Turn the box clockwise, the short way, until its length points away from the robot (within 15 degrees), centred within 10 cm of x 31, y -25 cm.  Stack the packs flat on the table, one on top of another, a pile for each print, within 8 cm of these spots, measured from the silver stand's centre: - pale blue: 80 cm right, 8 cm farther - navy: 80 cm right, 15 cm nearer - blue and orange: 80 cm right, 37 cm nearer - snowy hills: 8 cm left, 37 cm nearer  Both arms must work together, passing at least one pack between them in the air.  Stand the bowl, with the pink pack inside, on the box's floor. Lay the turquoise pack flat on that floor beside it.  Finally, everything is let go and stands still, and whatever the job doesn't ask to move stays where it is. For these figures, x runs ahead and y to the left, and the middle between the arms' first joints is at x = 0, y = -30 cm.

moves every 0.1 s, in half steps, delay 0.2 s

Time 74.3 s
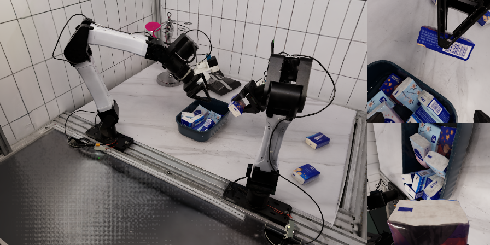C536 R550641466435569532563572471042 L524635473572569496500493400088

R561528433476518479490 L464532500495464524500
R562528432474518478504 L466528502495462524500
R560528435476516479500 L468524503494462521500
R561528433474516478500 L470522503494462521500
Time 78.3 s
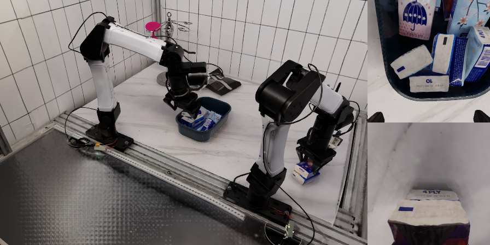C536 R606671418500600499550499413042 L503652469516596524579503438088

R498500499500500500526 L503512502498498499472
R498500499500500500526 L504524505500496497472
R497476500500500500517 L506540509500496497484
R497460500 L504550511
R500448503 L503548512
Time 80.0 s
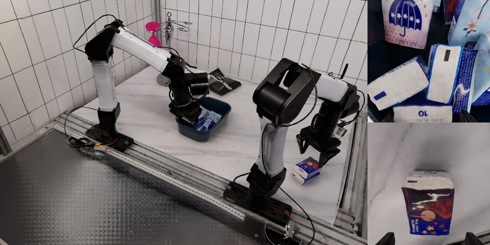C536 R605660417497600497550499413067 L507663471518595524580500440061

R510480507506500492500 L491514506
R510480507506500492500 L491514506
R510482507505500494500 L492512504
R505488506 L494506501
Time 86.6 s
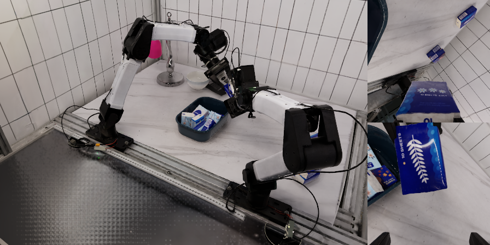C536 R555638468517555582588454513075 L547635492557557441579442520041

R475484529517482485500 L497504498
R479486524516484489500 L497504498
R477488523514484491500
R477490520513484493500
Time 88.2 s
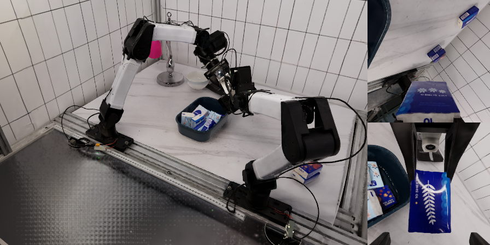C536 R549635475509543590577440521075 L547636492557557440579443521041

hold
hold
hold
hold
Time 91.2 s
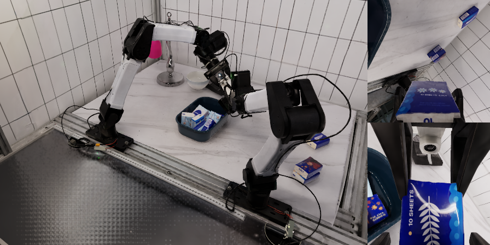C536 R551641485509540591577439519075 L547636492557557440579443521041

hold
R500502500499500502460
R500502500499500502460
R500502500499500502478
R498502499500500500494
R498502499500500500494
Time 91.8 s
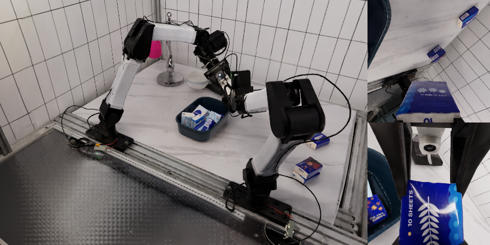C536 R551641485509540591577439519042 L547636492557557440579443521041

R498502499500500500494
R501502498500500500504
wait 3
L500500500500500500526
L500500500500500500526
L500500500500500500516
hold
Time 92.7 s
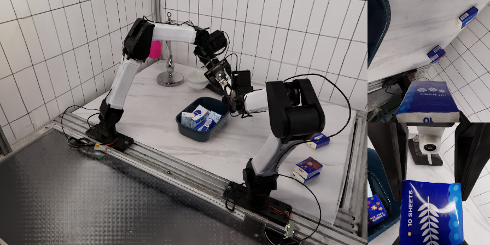C536 R551641485509540591577440519042 L547636492557557441579443521058

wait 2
L485486516
L471472531
L456466532511510499500
L449466527524518495500
R516506492498508506500 L454488498532528497500
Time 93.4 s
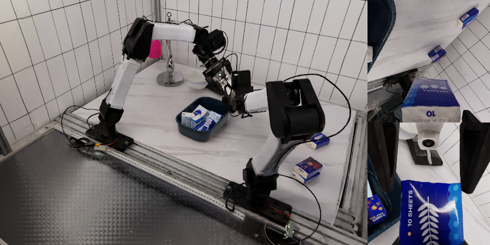C536 R551641485509540591577440519041 L545634494557557441580443521066

R534508488497518510500 L458512476538534499500
R557512481497530518500 L463522469543538500500
R572516475495538524500 L467526467545540497500
R584522469495544526500 L465532470546542500500
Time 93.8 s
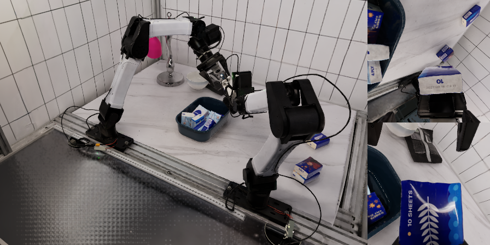C536 R554642484511541591579441517041 L539631495552564444580440504066

R588526467493548530500 L463536476544542501500
R588528464493550530500 L463534482544542501500
R585526464493550530500 L462536484544544501500
R586526463493550530500 L459534484543544500500
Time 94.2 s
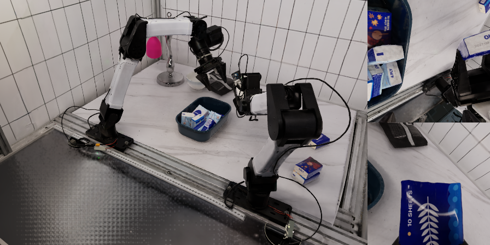C536 R566644481524544586587451501041 L534634490542575448577440476066

R586524463493550530500 L460532487542546502500
R585522464494550531500 L460530490542546502500
R583518468495550529500 L460530492540548503500
R585514472495550529500 L458530493538548504500
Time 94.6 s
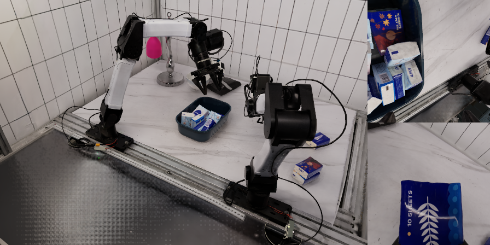C536 R579648476537552577591463482041 L529638486532584456569447450066

R583514473495548529500 L456530494538550504500
R583516473495548529500 L457530497536550505500
R579518472494546531500 L456528499536550505500
R575520474496546532500 L457528500535552507500
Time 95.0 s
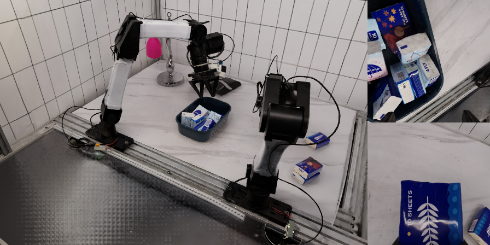C536 R593651472548559565588474460041 L524642483523591464555458428066

R573520473496546532500 L456528502535552507500
R572522472496544532500 L459526504534552508500
R572522472496544532500 L458526506534552508500
R572522472496546532500 L458524508531554509500
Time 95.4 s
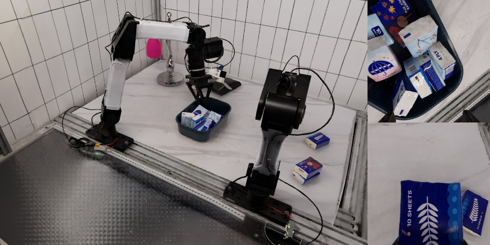C536 R607654468553567552578484440041 L518645481513596474536471411066

R569522472496546532500 L458526508531554509500
R563530473494542531500 L461522511530552510500
R555536471494538528500 L467520510527546511500
R542538474493532525500 L476516512524540508500
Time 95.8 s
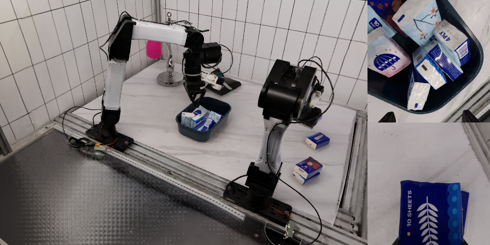C536 R620657464554575538564493423041 L511649480505599485514484402066

R523540483495522519500 L480514513520532507500
R510536490497514513500 L483512512515524507500
R502532494498508509500 L490510510512520504500
R502528497501506506500 L491508508510516503500
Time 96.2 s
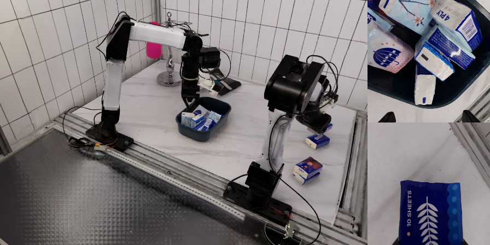C536 R627663461552581529553497415041 L507651480499600494496494400066

R502528497499506504500 L492506507509514502500
R500530493498506506500 L494506505508512503500
R500532493496506505500 L495506506508512503500
R500530493496506505500 L496506505508512503500
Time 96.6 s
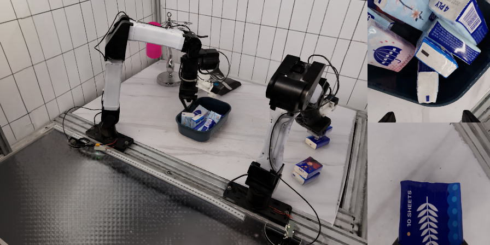C536 R628666461551581529551498414041 L506651481498600497490497401066

R502530491496506505500 L494508505508510503500
R499522492496506505500 L495506504505508504500
R500518490498504503500 L496504505505506504500
R497514490498504503500 L499504504503504502500
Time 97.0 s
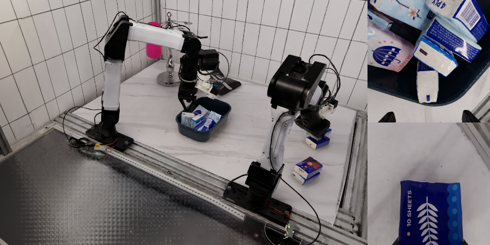C536 R628669461551581528551498414041 L505652481498600498487498401066

R497514490496504505500 L499504504503504502500
R497512490496504505500 L499504504503504502500
R499512492496504505500 L499504504
R499512492496504505500
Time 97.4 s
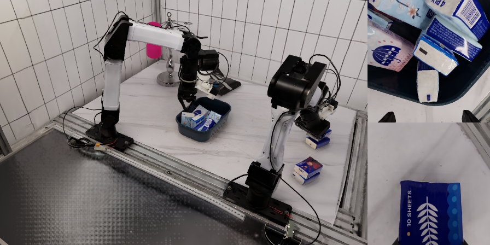C536 R628669461551581528551499414041 L505652481497600499485499401066

R498510493496502505500
R496506495
hold
hold
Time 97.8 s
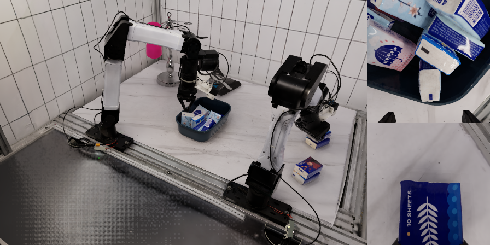C536 R628671460550582527549498413041 L505652481497600500484500401066

hold
R502496501
R500496503
R502496504
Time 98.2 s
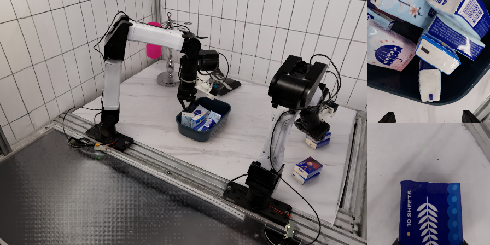C536 R628671460549583526549498413041 L505652482497600500484500401066

R502496504
R502496504
R502496504
R502496504
R503496502
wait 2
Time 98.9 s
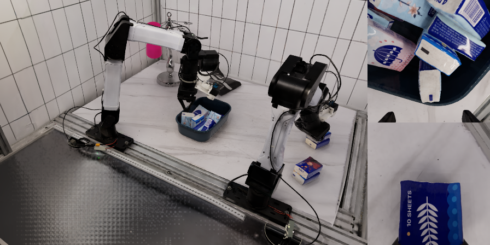C536 R628671460549583526549498413042 L505652482497600500484500401066

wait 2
R500500500500500497527 L500504497500498500484
R500500500500500497527 L499510494500498500484
R494474495498500499517 L499516494500496500491
R486448492 L498522493
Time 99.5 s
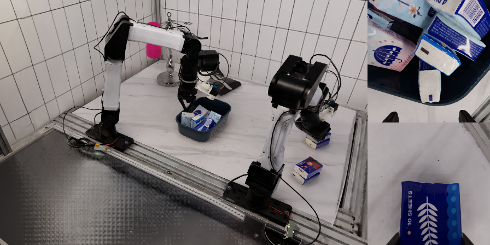C536 R628671460549583526549498413058 L505652481497600500484500401055

R481426488 L500532497
R481416485 L501538498
R478428486 L503538500
R477456485 L504530501501496496500
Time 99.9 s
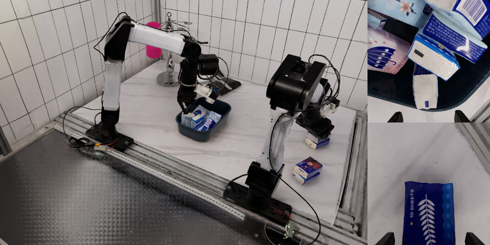C536 R628664460549583527549499413067 L504656480495600500484499401051

R481480483 L507528500501496496500
R485490486 L507526500501496496500
R490490490 L506526502
R495486494 L504526501
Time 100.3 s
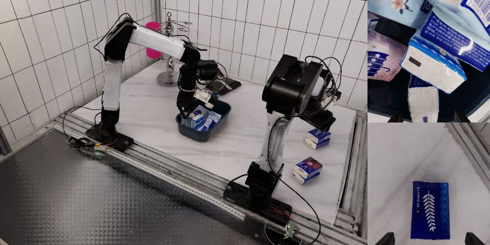C536 R626658459549583527550499413067 L504661480496600500484499401051

R495486496 L504524501
R495484496 L504522501
R497484498 L503520502
R500488497 L502518501
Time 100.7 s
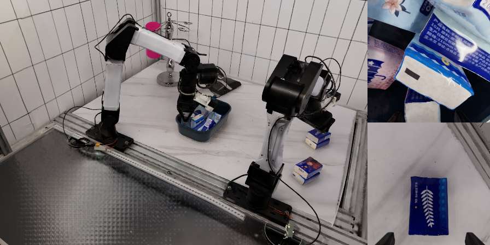C536 R625658458548584526550498413067 L504665480496600500484499401051

R501496498 L502512501
L502508501
L502504501
L500504500
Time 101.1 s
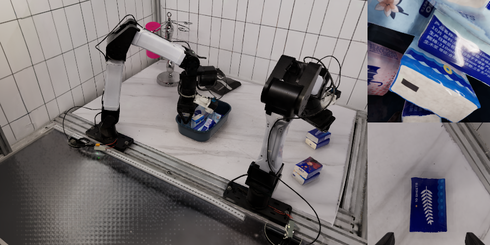C536 R625656458550583526549498413067 L504667480497600500484500401051

hold
hold
L499504502
hold
hold
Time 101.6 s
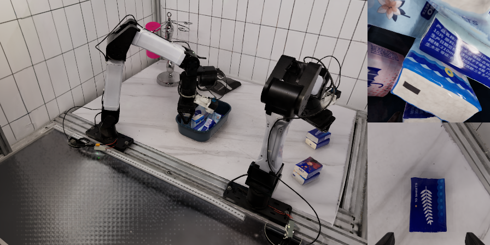C536 R625656458550583526549498413067 L504667480497600500485500401051

hold
hold
L500500500500500500460
L498500499500500500460
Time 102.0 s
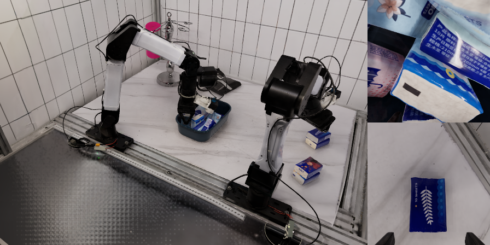C536 R625656458550583526549498413067 L504667480497600500486500401051

L498500499500500500479
L500500500498500499493
L500498500498500499493
L498498499498500499493
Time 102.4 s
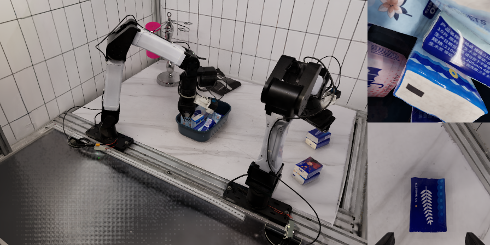C536 R625656458550583526549498413067 L504667480497600501486500401018

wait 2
L500476497
L500454497
L500416497
L501382498
L500364500
L494362498
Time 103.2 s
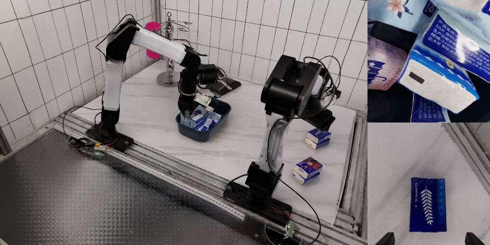C536 R625656458550583526549498413067 L505663480496600500486500401017

L486402495
L480444493
L478474493498500506490
L485482496
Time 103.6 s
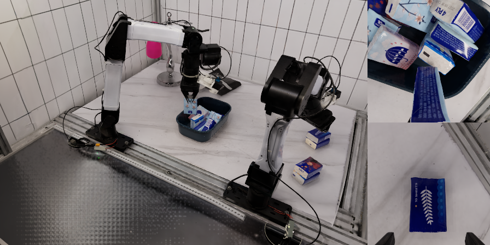C536 R625656458550583526549498413067 L507646481499600501486501401017

L494482498498500499504
L500482497
L501482498
L503484500501500496490
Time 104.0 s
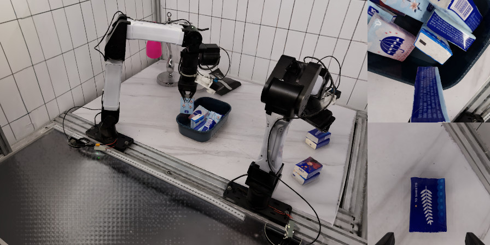C536 R625657458550583525549498413067 L504646481495600500486499401017

L502488501
L502494501501500498504
hold
L500500500500500500490
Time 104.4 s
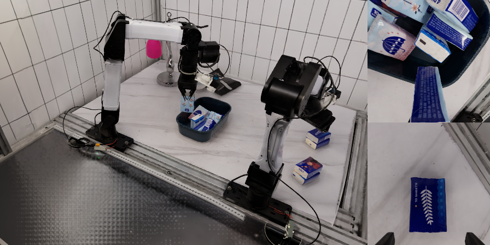C536 R625657458550583525549498413067 L505644480496600500486499401017

hold
R486494505505492496509 L516494502492498494490
R473488509510482493509 L529486505484494488490
R452478514517470488505 L551478506472490481504
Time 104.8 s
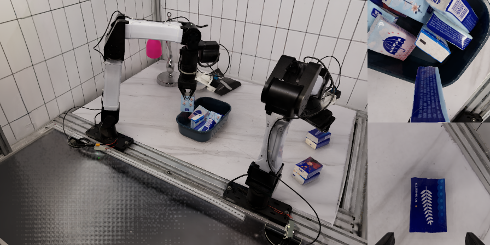C536 R625656458550583526549498413069 L505643480497600500486499401017

R439464517522462481500 L563478510464486478500
R438450525528456476500 L571484509459486478490
R438448531529454475500 L573490503453488479490
R438452531528452476500 L577490501451488478504
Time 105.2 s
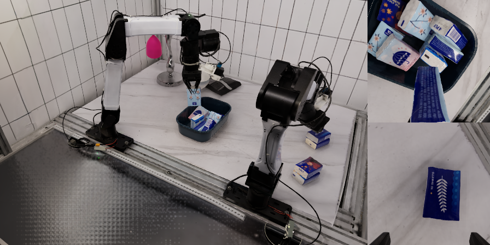C536 R617655459549579537560500420075 L512637483510599489493490401017

R436454531528452476500 L578486500451488475500
R436454531528452476500 L581484499451488472490
R433452532529452475500 L583482500449486471490
R433452532529450475500 L587480501449484471504
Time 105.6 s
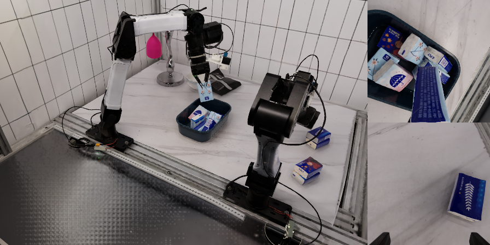C536 R607650462547567557576502435075 L522632485523593471498470404017

R431450531529450475500 L590478504450484469500
R430450529529450475500 L592476505449484468490
R428450528531450476500 L591474507449484468490
R427450527531450476500 L588474510452484468504
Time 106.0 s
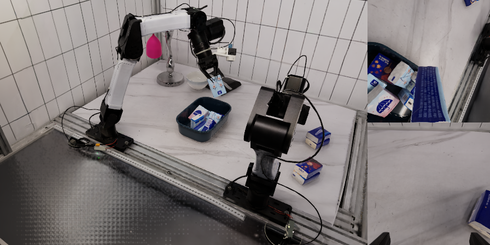C536 R597645466537555575589501455075 L532628486539580455501451413017

R427450527532450474500 L583476510455486470500
R424448527532450474500 L562486507467490477490
R422446526532450474500 L544498506478496486490
R422446523532450474500 L529510505486498492490
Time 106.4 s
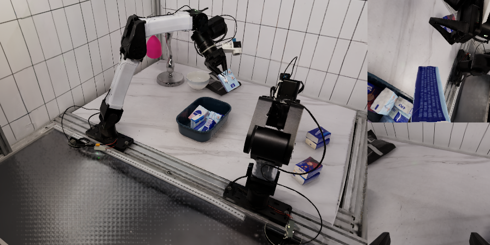C536 R587641469523542588597496476075 L542623487553564445501434425017

R421444520533450473500 L521518506490500497490
R423446519533450473500 L518522506491500498490
R421448518533448473500 L516524505493502500490
R421450518532448474500 L514522505494502501490
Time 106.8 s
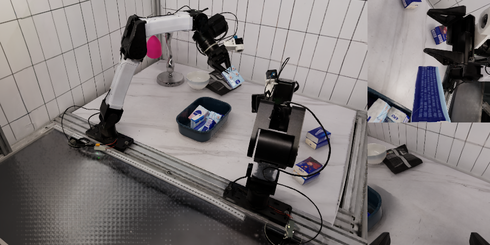C536 R576635473505529596599487499075 L545620487557559443499431428017

R421458515531450476500 L508516503496500499504
R438466508525462481500 L502504501
R446468504523466483500 L500496500500500497490
R452470504522470484500 L498490499
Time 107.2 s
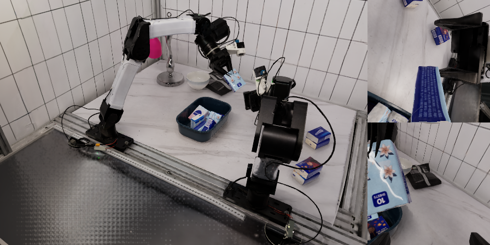C536 R565630477485517597595476519075 L546624488556557440500428431017

R454472505519472485500 L498488499501500498504
R460474502517476488500 L498490499
R466472502517478488500 L497490500501500498490
R472470501516482489500 L498490499
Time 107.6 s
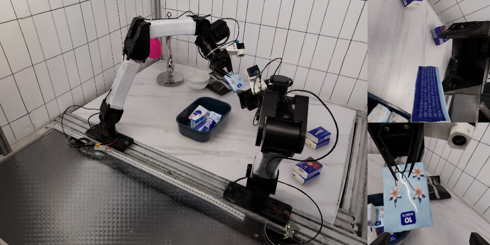C536 R559628478472511595590469530075 L547625488556557440500428431017

R473470502514482491500 L498490499501500498504
R476468502516484492500 L498490499
R478468503516484492500 L497492500501500498490
R478470503514486491500 L497494500
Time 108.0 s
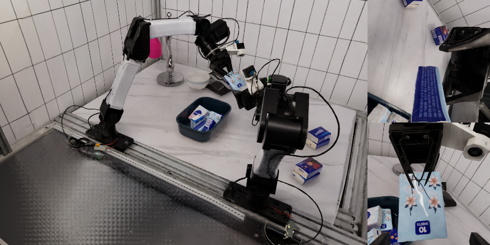C536 R555627479465509593587465536075 L547624488556557440499428431017

R483470502513488493500 L497494498501500498504
R489472501512492494500 L498494499
R494478501508494496500 L497494500501500498490
R496482499508496496500
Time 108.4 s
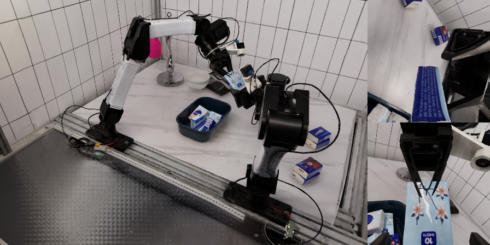C536 R553625479460506592584462539075 L547624488557557440499428431017

R496482499507496498500 L500502500502500501504
R496482499507498498500
R498484499505498496500 L500504500502500501490
R498488499
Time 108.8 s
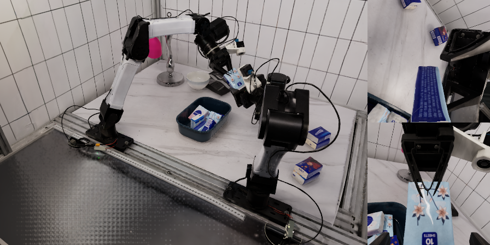C536 R552624479459505591583460539075 L546623488557557440499428431017

R498492499 L500502500502500501504
R500496497
L502502501502500501490
hold
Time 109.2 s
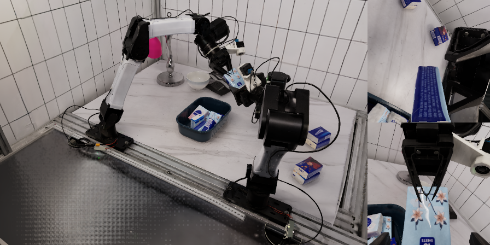C536 R552623479459504591582459539075 L546623488557557440499428431017

L502502501500500500504
L502506501
L500506500502500501490
R502504501 L500506500
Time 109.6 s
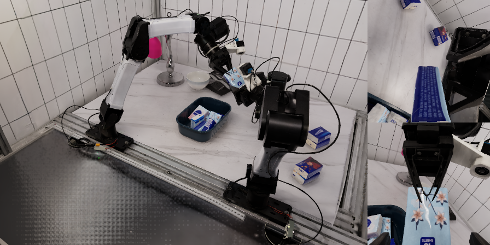C536 R552622479459503591582458539075 L546622488557557440499428431017

L500506500500500500504
L502506501
L500506500500500500490
L500506500
